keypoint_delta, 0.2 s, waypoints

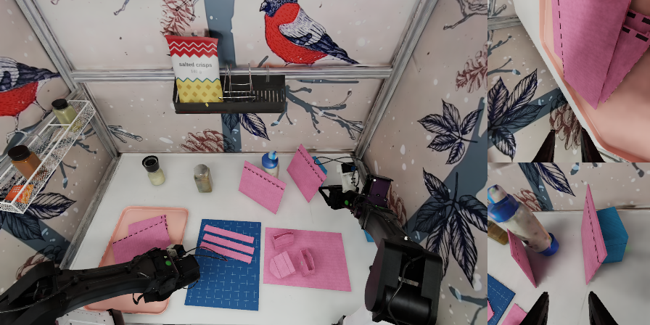R 272 712 514, -46 47 75, 88 31 35, 41. L -332 765 288, -64 54 55, 25 82 -52, 26. Camera 875, -1 74 67, 100 2 0

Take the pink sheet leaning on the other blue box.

R520520525495498499503501502 L500500500501503498499496503
